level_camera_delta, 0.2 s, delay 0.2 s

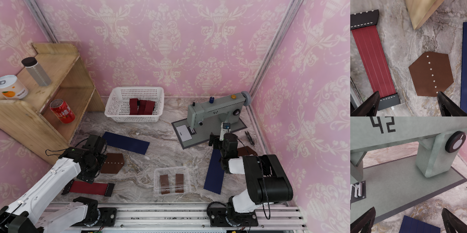R 247 774 503, 4 42 90, 100 0 -5, 95. L -376 761 308, -27 94 22, 33 -13 94, 82. Camera 867, 0 77 63, 100 0 0

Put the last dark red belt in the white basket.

R500500500 L467518459484485494501
